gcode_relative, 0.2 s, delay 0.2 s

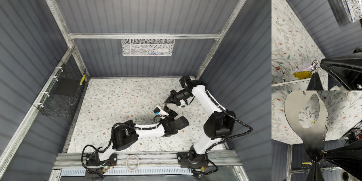R 322 -146 203, -1 71 -71, -99 8 10, 1. L 293 -142 184, 98 0 -20, 17 -54 82, 2. Camera -104 78 900, 61 -1 -79, -2 -100 0

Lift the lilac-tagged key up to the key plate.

T1 G91 G1 X-0.6 Y0.6 Z0.5 A0.0 B0.0 C0.0 S0.0
T2 G91 G1 X0.0 Y-0.3 Z0.1 A-0.3 B0.0 C0.2 S0.0
